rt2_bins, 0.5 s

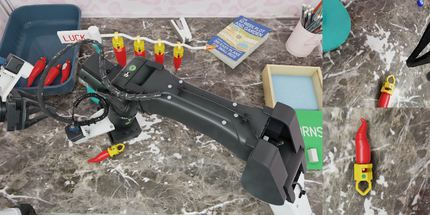R 233 126 123, -5 33 -94, 89 45 11, 47. L 266 272 185, 32 -76 -56, -61 -62 49, 39. Camera -2 3 716, 46 1 -89, 1 -100 0

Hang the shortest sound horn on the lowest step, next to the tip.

0 132 139 122 125 127 132 118 129 130 128 128 129 127 142
